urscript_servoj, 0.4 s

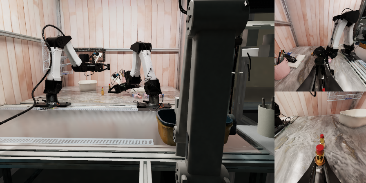R joints 29 117 43 42 -52 -24, 300 12 36, 7 95 -32, 99 -9 -5, 19. L joints -20 100 46 55 69 0, 315 22 217, 1 -100 0, -100 -1 -3, 19. Camera -974 -237 278, 98 3 -19, 3 -100 0
servoj([0.5012, 2.0431, 0.7454, 0.7343, -0.9137, -0.4178]) # right
rq_move(202) # right
servoj([-0.3510, 1.7368, 0.8051, 0.9652, 1.2101, 0.0066]) # left
rq_move(203) # left

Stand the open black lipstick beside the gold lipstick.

servoj([0.5888, 2.0917, 0.6334, 1.0490, -0.5722, -0.2233]) # right
rq_move(255) # right
servoj([-0.3431, 1.7488, 0.8053, 0.9358, 1.2284, -0.0034]) # left
rq_move(255) # left
